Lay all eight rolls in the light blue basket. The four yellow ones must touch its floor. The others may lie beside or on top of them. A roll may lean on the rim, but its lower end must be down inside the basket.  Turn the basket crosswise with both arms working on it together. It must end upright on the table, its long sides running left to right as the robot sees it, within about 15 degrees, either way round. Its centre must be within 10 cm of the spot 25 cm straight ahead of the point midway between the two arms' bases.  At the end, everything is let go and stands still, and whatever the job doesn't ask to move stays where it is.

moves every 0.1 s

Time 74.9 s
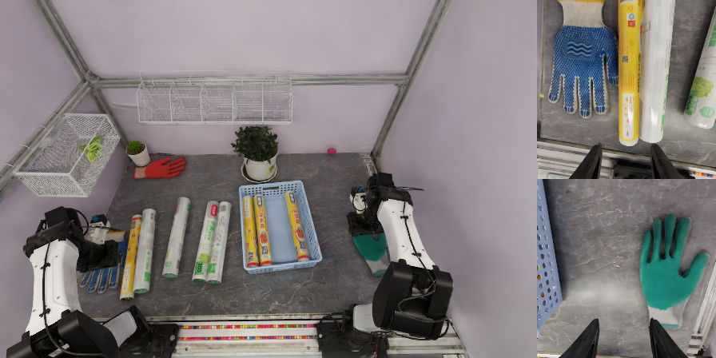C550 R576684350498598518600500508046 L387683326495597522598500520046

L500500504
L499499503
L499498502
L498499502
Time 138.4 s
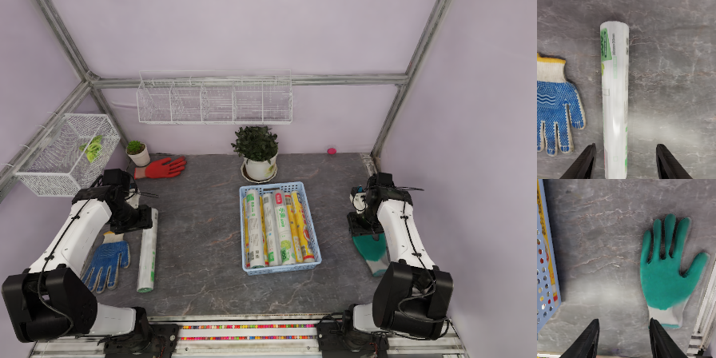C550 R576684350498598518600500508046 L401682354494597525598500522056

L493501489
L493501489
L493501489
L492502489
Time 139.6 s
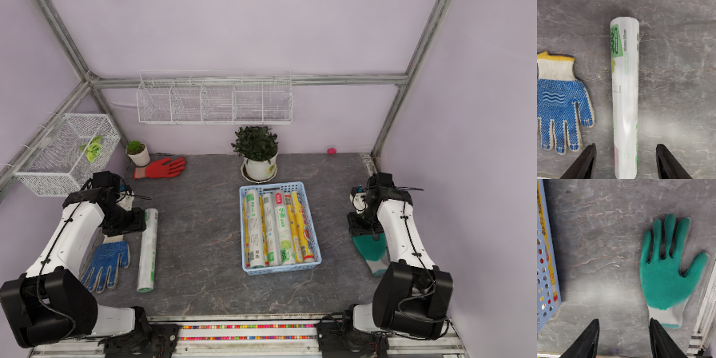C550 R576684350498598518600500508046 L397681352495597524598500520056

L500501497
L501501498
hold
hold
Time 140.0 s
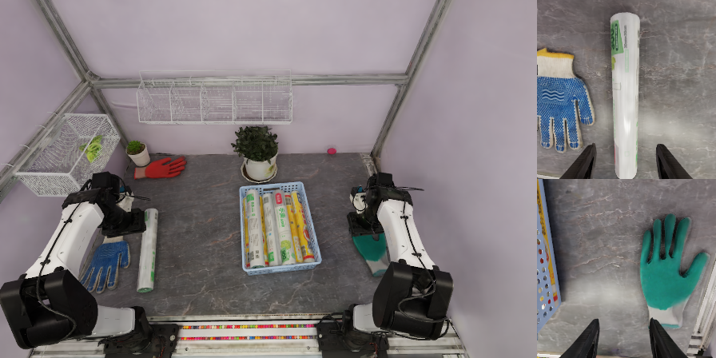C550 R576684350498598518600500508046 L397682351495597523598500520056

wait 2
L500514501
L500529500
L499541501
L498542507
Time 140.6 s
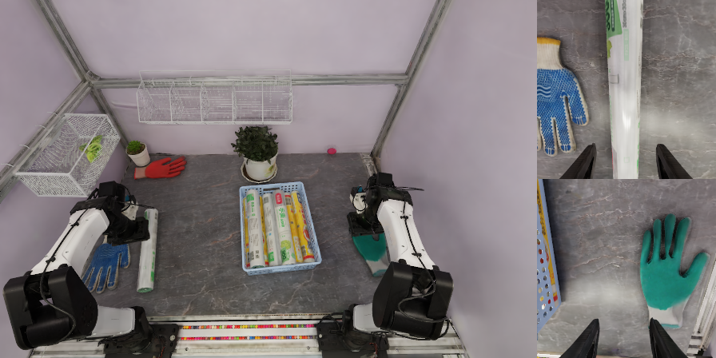C550 R576684350498598518600500508046 L398692347496598519598500520056

L496540513505500501500
L495541515505500501500
L495540515505500501500
L495537515505500501500
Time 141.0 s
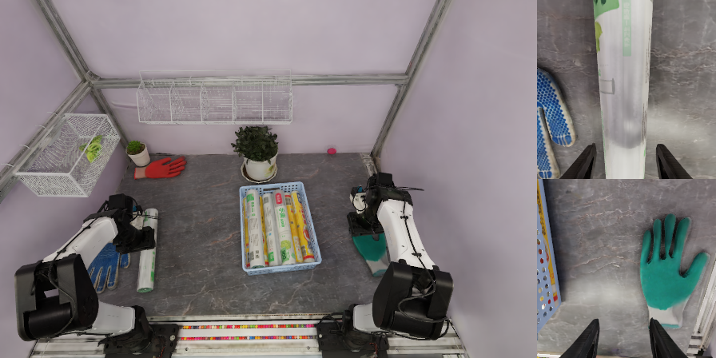C550 R576684350498598518600500508046 L398705347497598519598500520056

L496529515505500502500
L496523515505500502500
L496516513505500502500
L496513511504500501500
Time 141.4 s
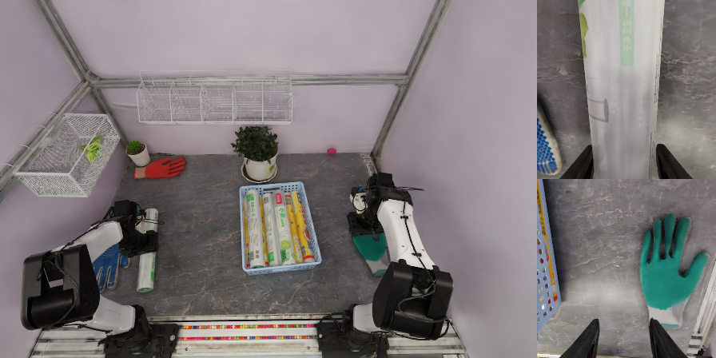C550 R576684350498598518600500508046 L397712349496598521598499520056

L497511509503500501500
L497512507
L497509506501500501460
L498506505501500501460
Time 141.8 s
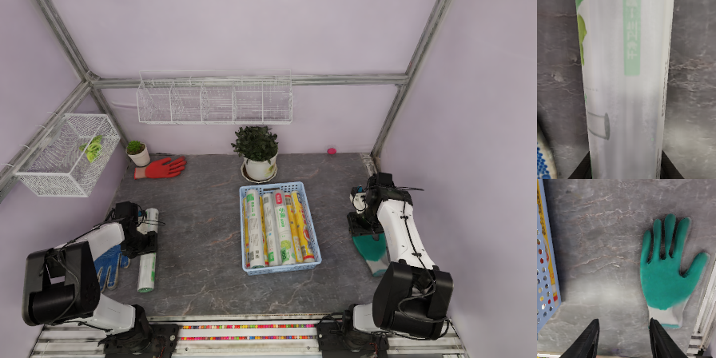C550 R576684350498598518600500508046 L397714349496597523598499520047

L498504505501500501460
L498504505501500501460
L498504505501500501460
L498480505
L498456505
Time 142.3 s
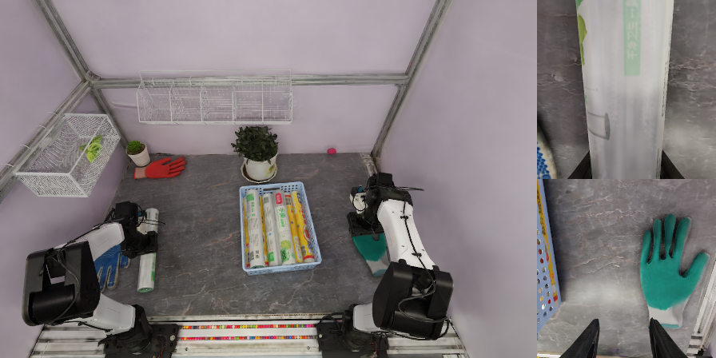C550 R576684350498598518600500508046 L397714349496598522598499520047

L515440507501502501490
L530429511503505501490
L548435509502507501490
L556446503499507500490
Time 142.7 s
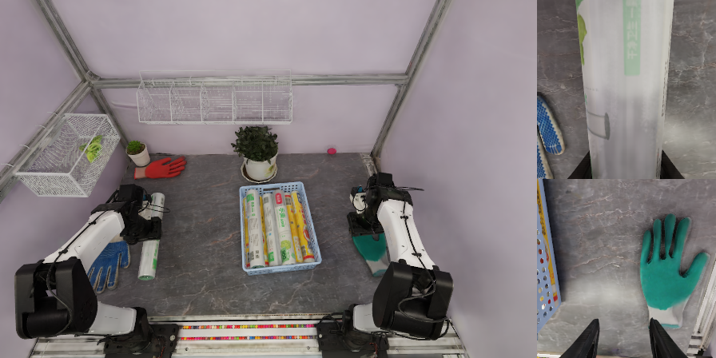C550 R576684350498598518600500508046 L408695354498597526599499511047

L541463497497503500490
L522474495
L503484496499496502490
L497487498500496502490
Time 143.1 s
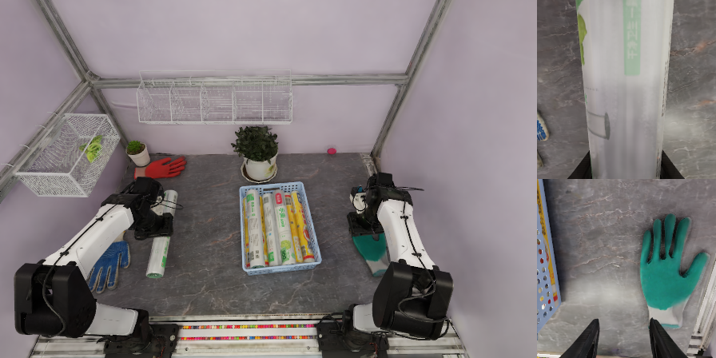C550 R576684350498598518600500508046 L417691353500598521600498507047

L497487502502497502490
L498487505503498502490
L498486506504498502490
L498486506504498502490
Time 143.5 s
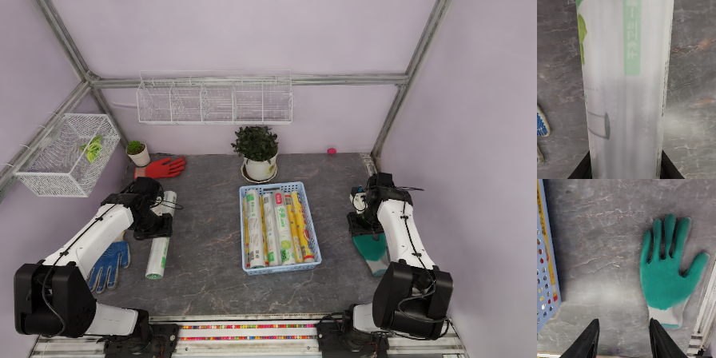C550 R576684350498598518600500508046 L417690353499598521600499509047

L498488506503499502490
L499492503
L500496501
hold
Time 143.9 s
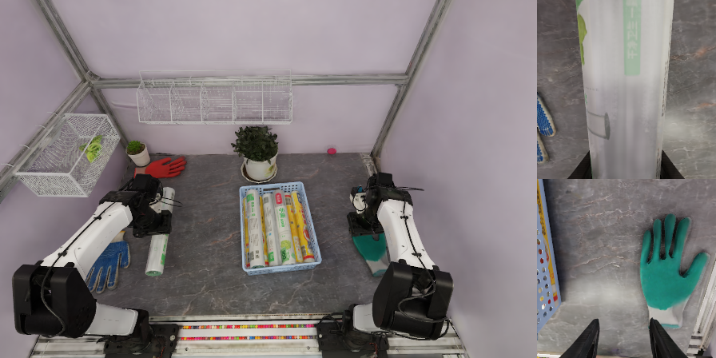C550 R576684350498598518600500508046 L416688354498597523600500509047

hold
hold
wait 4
L515500503
L529500506502500500490
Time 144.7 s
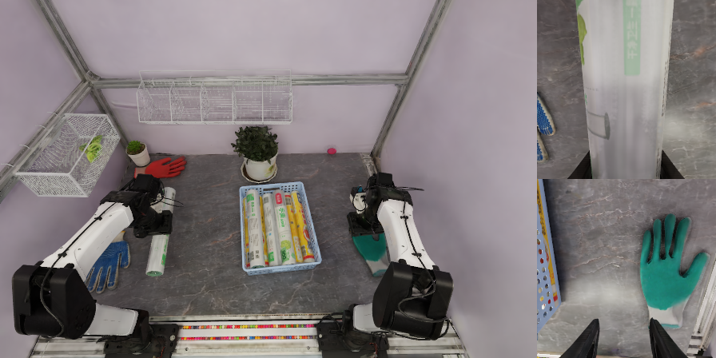C550 R576684350498598518600500508046 L419687354498597523600501508047

L541500508
L542502510
L539504512501496500490
L538506512501495500490
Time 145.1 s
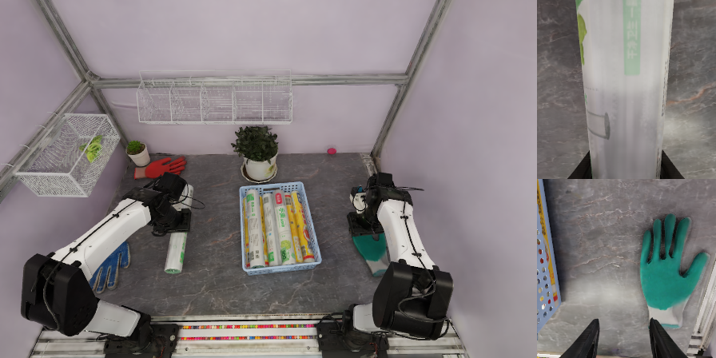C550 R576684350498598518600500508046 L432686355499597525600500505047

L539506512501495501490
L539505513502495501490
L540505514502495501490
L539505513502495501490
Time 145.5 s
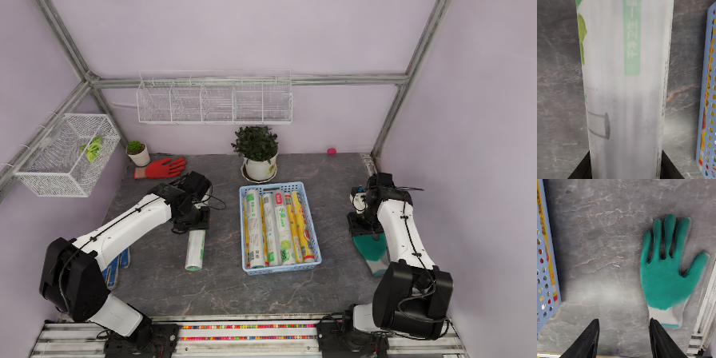C550 R576684350498598518600500508046 L448686358500596527600499505047

L538506513502495501490
L538506512501495502490
L538507512501495502490
L538507511501495503490
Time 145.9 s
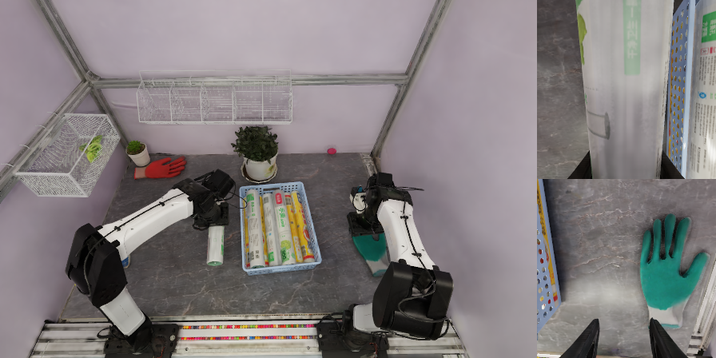C550 R576684350498598518600500508046 L463685362500595530600498506047

L537508509501496503490
L535509508500496504490
L535509508500496504490
L534510508500496504490
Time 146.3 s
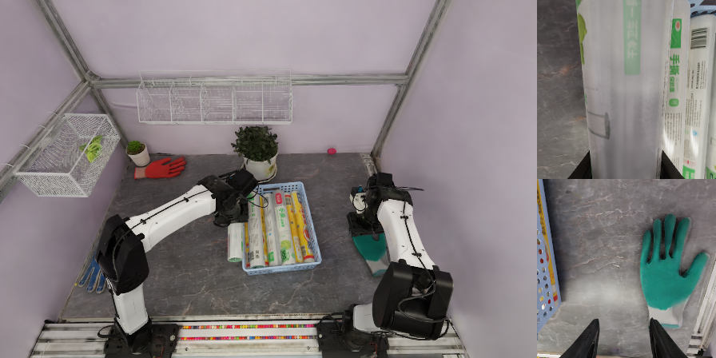C550 R576684350498598518600500508046 L478685365501595532600497506047

L534510507501497504490
L533511505501497505490
L534511505501497505490
L534512505501497506490
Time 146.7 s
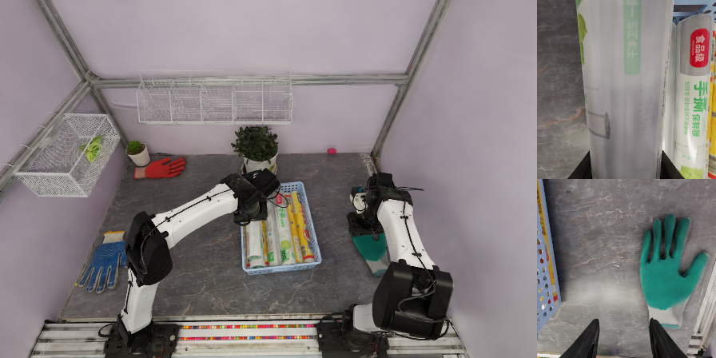C550 R576684350498598518600500508046 L493685366502594534600496507047

L533515504501497506490
L531518502501497507490
L516518500501497507490
L505526497499497507490
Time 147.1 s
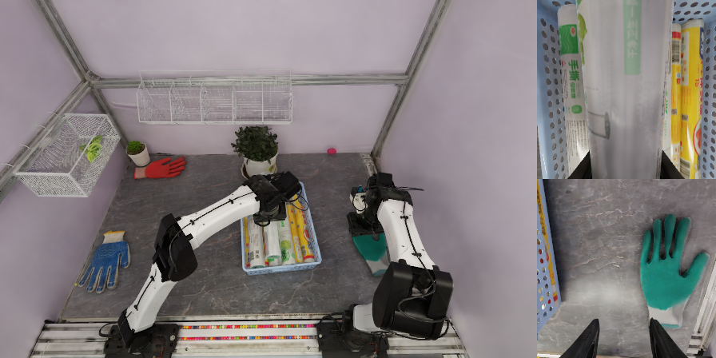C550 R576684350498598518600500508046 L505686367502593537600495506047

L496531495498497507490
L497534496498497506490
L496535498498498506490
L497533500496498505490
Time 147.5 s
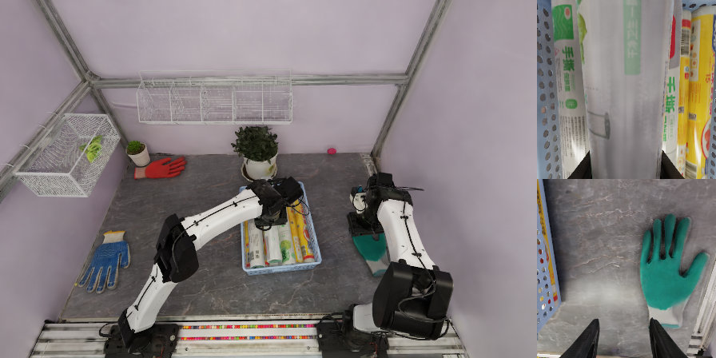C550 R576684350498598518600500508046 L505690365500594535600497508047

L497532502494499505490
L497531502493499504490
L497528501492499503490
L496524500492500502490
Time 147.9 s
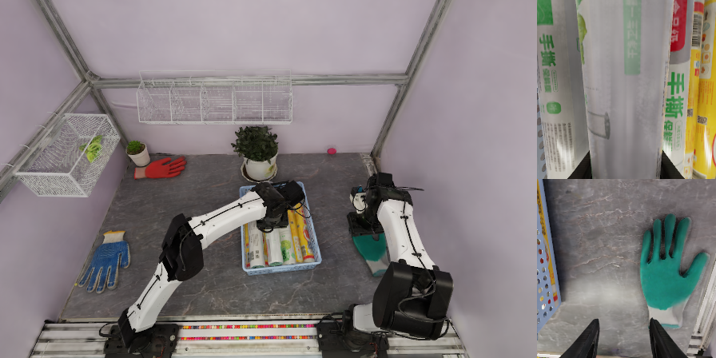C550 R576684350498598518600500508046 L506696365499595531600499508047

L495522501491499502490
L494523502491499502490
L493523502492499503490
L492521499493500504490
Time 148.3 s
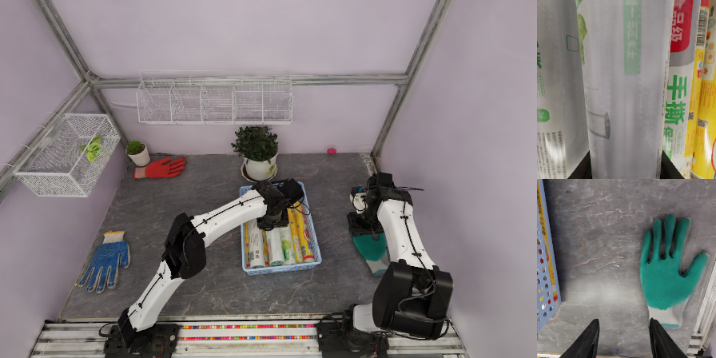C550 R576684350498598518600500508046 L507698365500596527600498509047

L492518498494500504490
L493515499495500503490
L493515500496500503490
L493514500496500503490
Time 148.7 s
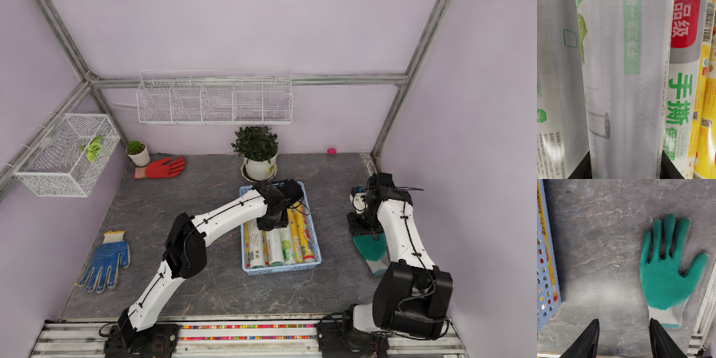C550 R576684350498598518600500508046 L507699365500597526600498509047

L493514501497500504490
L494511500497500503490
L497506499
hold
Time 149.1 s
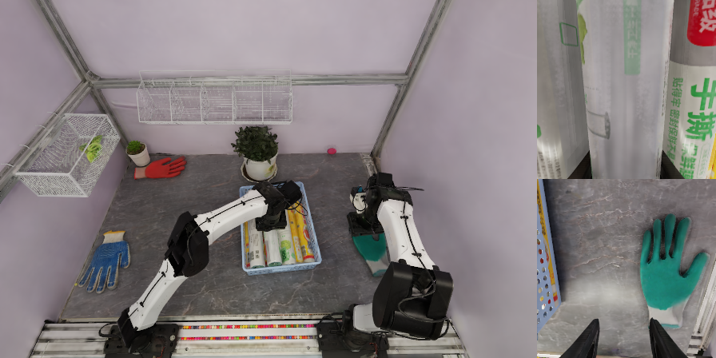C550 R576684350498598518600500508046 L505702365497597523600501510047

hold
hold
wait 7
L501499500500500500514
L500499500500500500508
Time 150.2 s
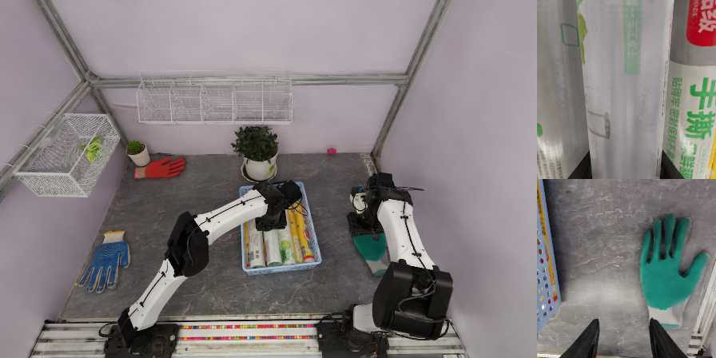C550 R576684350498598518600500508046 L505701365497597523600501509052

L500500500500500500507
L499503499
L499504498
L499504498
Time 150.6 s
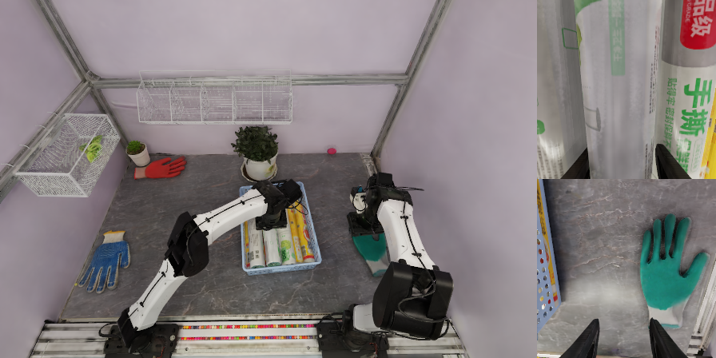C550 R576684350498598518600500508046 L505701366497597523600500509055

L499504499
R486501498500500500479 L499495499
R471503495499500501479 L499486499
R460504492499501502489 L499475499500500498500
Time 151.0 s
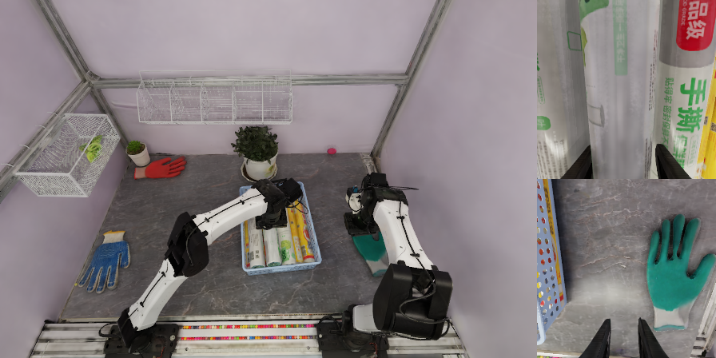C550 R570685349497599517599501511026 L505698366498597524600500510055

R457503491500502502500 L500468499500500495500
R459503491500505502500 L490469506499500496500
R460503492501506502500 L482463515500500496500
R460504493501506502500 L473466526501500496500
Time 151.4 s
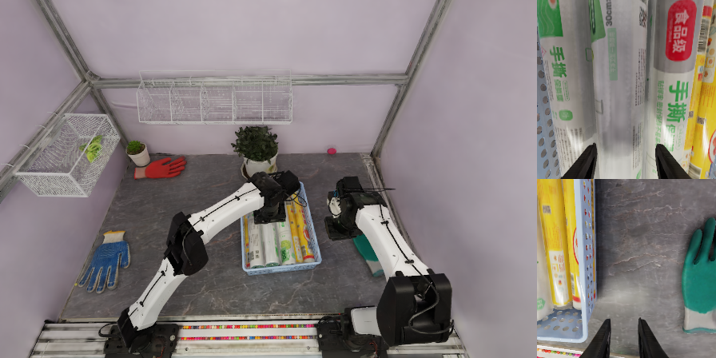C550 R555686346494599516599504513026 L504692369500597524600497510055

R461504493501507501500 L465476530
R468508495501507501500 L463485529499501499470
R475513497501507501500 L465488527499502499470
R488511500501507500500 L468489526499503499484
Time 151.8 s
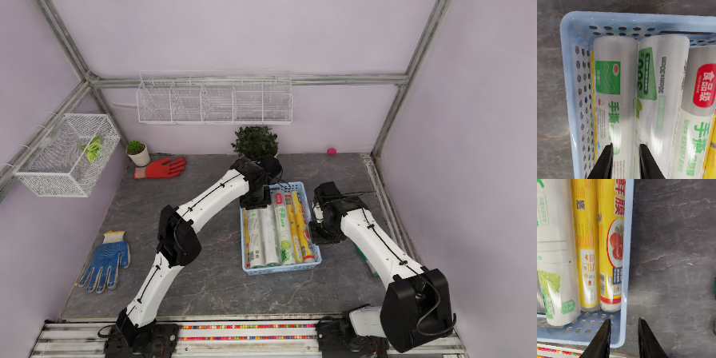C550 R544688343493599515599506511026 L492690379500597523599498512025

R496506502502505500500 L472488524500503498500
R500503504502504499500 L481488518501503498500
R501503503501503499500 L485491515500503498500
R501502502 L488493513500503498500
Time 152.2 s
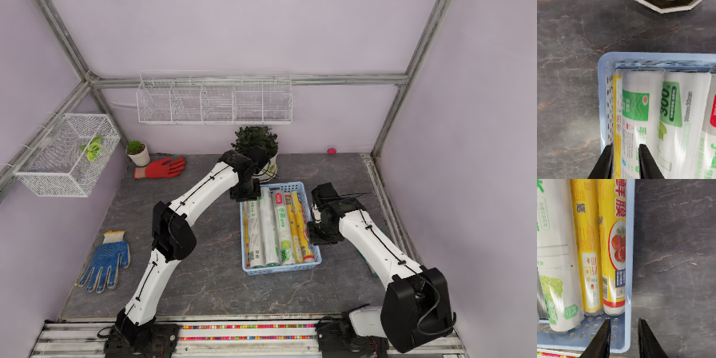C550 R543689344493598516600506508026 L484688386500597524599497510025

R501503501 L489494513500502498500
R501503501 L487500512
R500503500 L489502510
L493504506
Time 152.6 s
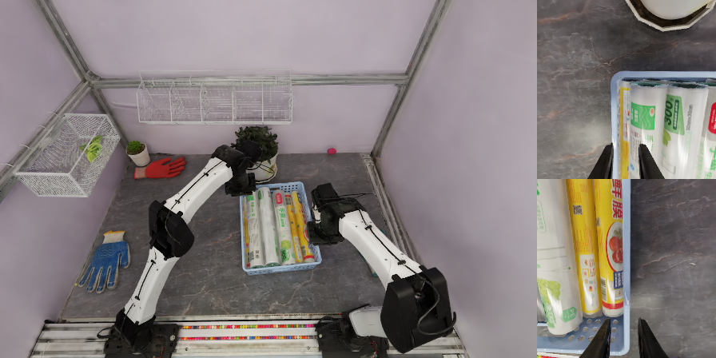C550 R544689344494598517600505506026 L481686390502597525599496510025

L496508504
L496510503
L496511504
L494513505
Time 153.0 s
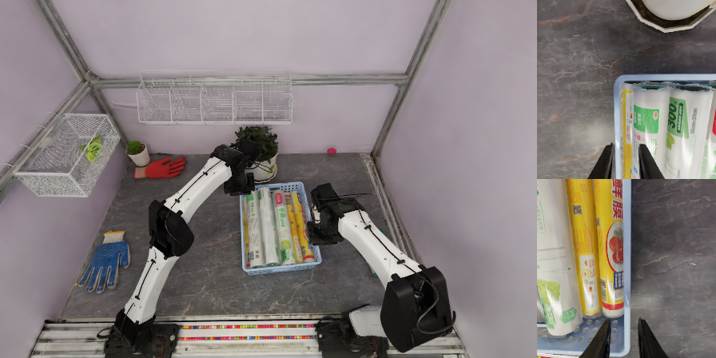C550 R544689344494598517600505506026 L480687391501597525600496509025

L495513505
L497510504
L499506504
L501504503
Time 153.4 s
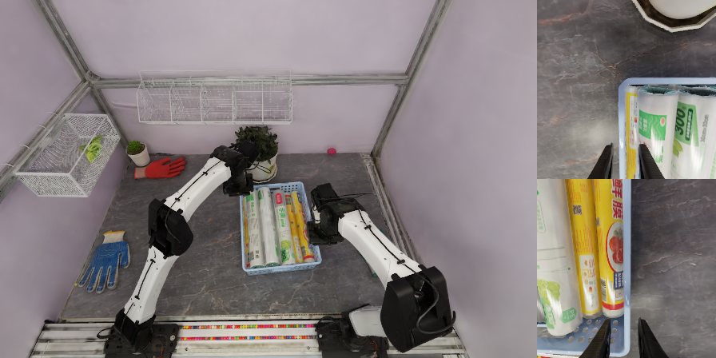C550 R544689344494598517600505506026 L479689391501597524600497509025

L500504502
L500504502
L500504502
L499504502
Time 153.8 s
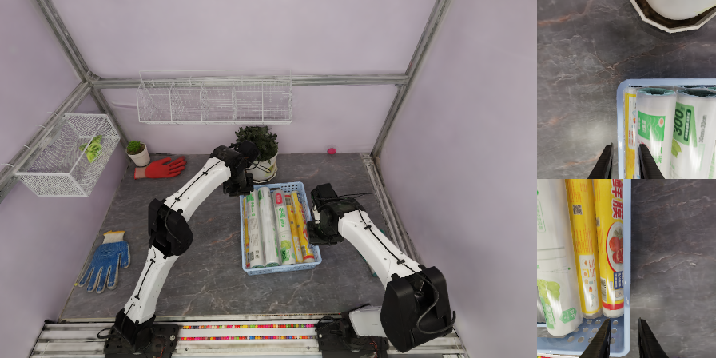C550 R544689344494598517600505506026 L479689391502597524600496509025

L499504501
L500503501
L500503500
L501503499
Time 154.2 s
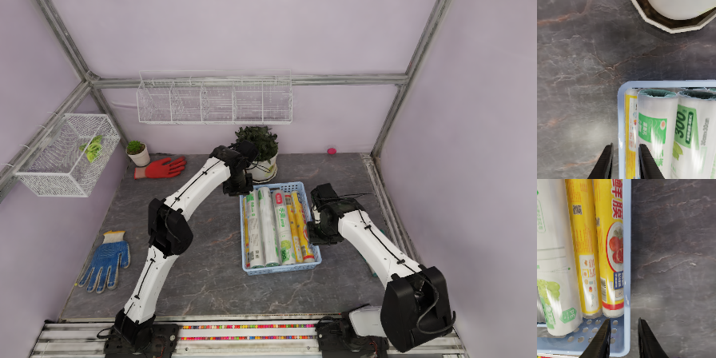C550 R544689344494598517600505506026 L479690392502597523599496509025

L500501500
hold
hold
R500513500 L499514500
R500527500 L498528500
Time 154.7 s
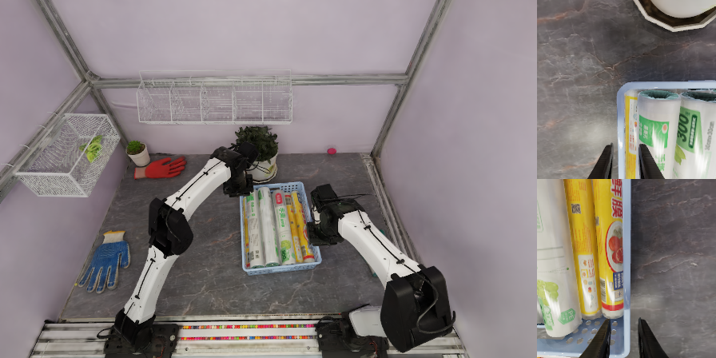C550 R544692344494599516600505506026 L478694391501598521600497509025

R499531501 L497531500
R498527505 L500515505505500497500
R497515510505499502500 L504496512509499495500
R496510511505499502500 L504489512509499494500
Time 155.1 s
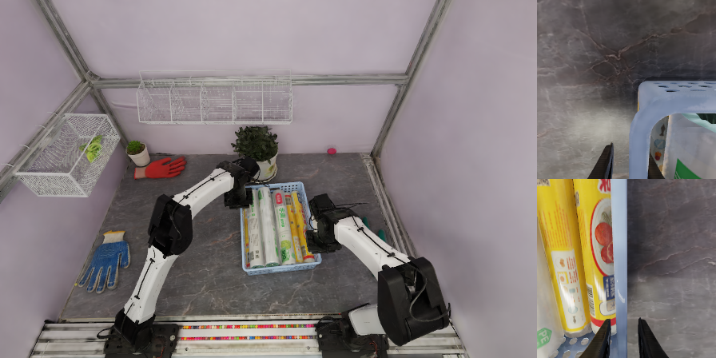C550 R544701342495599514600504506026 L477708389498599517600500509025

R497507509504500501500 L504484511508499495500
R498507508503500501500 L503485509507500495500
R499505506 L503485507506500496500
R499503504 L503486505506500497500
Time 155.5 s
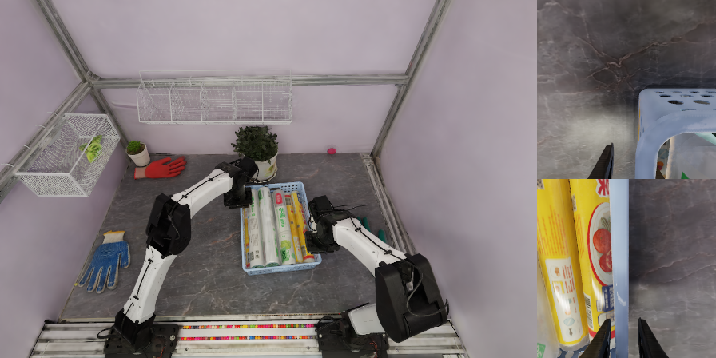C550 R544703343495599515600504506026 L476709390499598519600499510025

R499500504502500501475 L504484504505500497475
R499499503502500501475 L505483504505500497475
R499499503502500500491 L500482503504499499491
R500499503 L496483501504500502500
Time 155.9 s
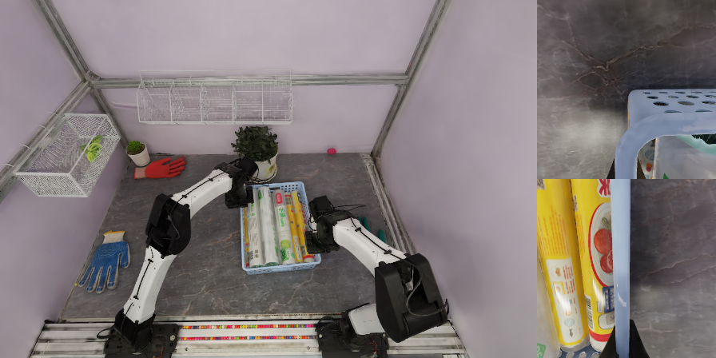C550 R543704344494599515600506506005 L479709391505598520599493509004

R500499503 L495483500504499503500
R500499503 L495483501504499503500
R500497505502497500496 L491480498504497503497
R501496507502494500496 L487478494504494503497
R501496511502490500496 L482479487504490503497
